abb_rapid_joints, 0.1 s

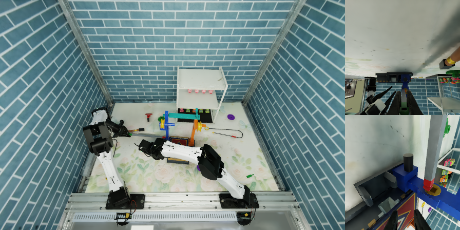R joints 66 136 118 -66 44 -14, 300 90 80, 66 -22 -71, 71 -12 70, 24. L joints 22 135 110 -91 39 -54, 377 341 66, -9 -71 -70, 99 -10 -3, 10. Camera -122 58 892, 63 -1 -78, -1 -100 0
T_ROB_R: MoveAbsJ [66.4,136.5,117.9,-66.0,44.5,-13.6], vmax, fine, tool0;
T_ROB_R: g_MoveTo 23.5;
T_ROB_L: MoveAbsJ [21.9,135.3,110.2,-91.4,38.8,-54.1], vmax, fine, tool0;
T_ROB_L: g_MoveTo 9.7;

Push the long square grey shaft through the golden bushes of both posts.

T_ROB_R: g_MoveTo 23.8;
T_ROB_L: MoveAbsJ [21.7,134.1,110.4,-89.8,39.6,-53.8], vmax, fine, tool0;
T_ROB_L: g_MoveTo 0.0;
